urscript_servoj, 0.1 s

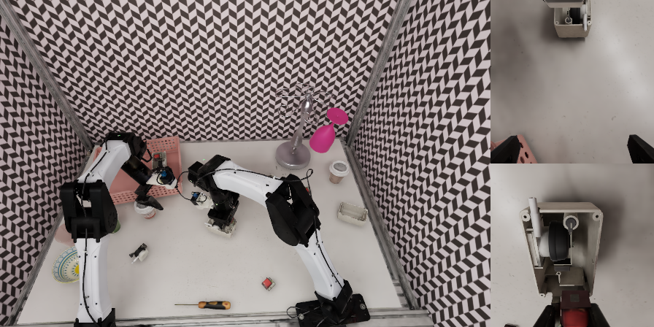R joints 43 125 107 -78 3 -18, 295 -42 78, -6 -12 -99, 87 -49 0, 28. L joints -8 137 125 -92 35 116, 398 155 102, -28 -54 -80, -88 48 -2, 87. Camera -147 -36 874, 64 -9 -76, -14 -99 0
servoj([0.7488, 2.1838, 1.8613, -1.3662, 0.0448, -0.3160]) # right
rq_move(177) # right
servoj([-0.1402, 2.3974, 2.1879, -1.6122, 0.6043, 2.0268]) # left
rq_move(17) # left

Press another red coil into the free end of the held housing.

servoj([0.7566, 2.2164, 1.8585, -1.3420, 0.0492, -0.2988]) # right
rq_move(255) # right
servoj([-0.1404, 2.4017, 2.1910, -1.6312, 0.6031, 2.0260]) # left
rq_move(16) # left
